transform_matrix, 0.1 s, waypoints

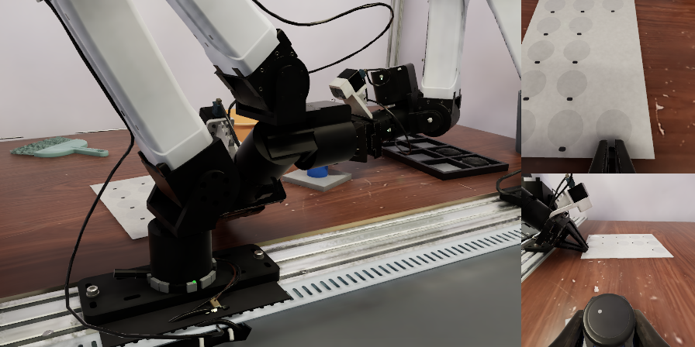R 220 3 56, -7 98 -16, 100 7 -1, 39. L 134 213 16, 74 9 -67, 11 -99 0, 6. Camera -429 419 266, 86 -41 -32, -43 -90 0
right matrix: -0.007 0.997 -0.074 0.220 0.162 0.074 0.984 0.003 0.987 -0.005 -0.162 0.056; gripper: 0.039
left matrix: 0.661 0.115 0.741 0.134 0.075 -0.993 0.087 0.213 0.747 -0.002 -0.665 0.016; gripper: 0.006

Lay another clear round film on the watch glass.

right matrix: -0.002 0.997 -0.072 0.220 0.161 0.072 0.984 0.003 0.987 -0.010 -0.161 0.056; gripper: 0.034
left matrix: 0.649 0.115 0.752 0.138 0.078 -0.993 0.084 0.212 0.757 0.004 -0.654 0.026; gripper: 0.002
